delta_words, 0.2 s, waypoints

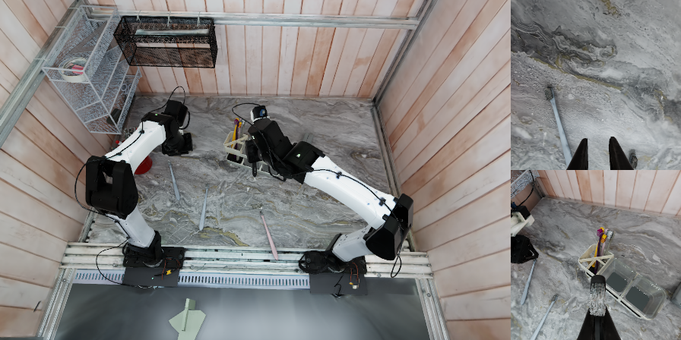R -6 675 490, -35 59 73, 93 13 34, 6. L -273 848 568, -2 96 26, 99 -2 15, 19. Camera 961, 0 87 50, 100 0 0

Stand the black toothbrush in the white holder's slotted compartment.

R left 21 up 29 away 36 tipaway 10 ccw 3 tipleft 5 close 6 L left 24 down 7 near 10 tipnear 6 ccw 4 tipleft 2 open 1
